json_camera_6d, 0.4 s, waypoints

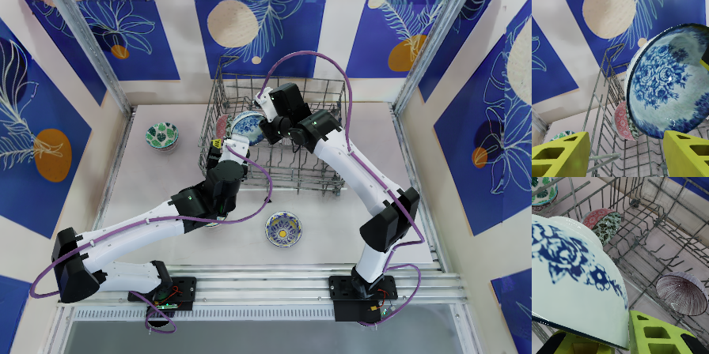R 4 -152 840, -40 -21 89, 79 -58 22, 7. L -97 -85 774, -1 -77 63, 95 20 25, 45. Camera 960, -1 -51 -86
{"right": {"position": [0.004, -0.152, 0.840], "rotation": [-0.469, -0.791, -0.393, 0.789, -0.575, 0.216], "gripper": 0.007}, "left": {"position": [-0.097, -0.085, 0.774], "rotation": [0.322, -0.602, -0.731, 0.947, 0.199, 0.253], "gripper": 0.045}}

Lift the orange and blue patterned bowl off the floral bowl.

{"right": {"position": [0.079, -0.216, 0.897], "rotation": [-0.607, -0.711, -0.356, 0.787, -0.601, -0.142], "gripper": 0.000}, "left": {"position": [-0.139, -0.025, 0.780], "rotation": [0.406, -0.721, -0.561, 0.907, 0.394, 0.150], "gripper": 0.046}}
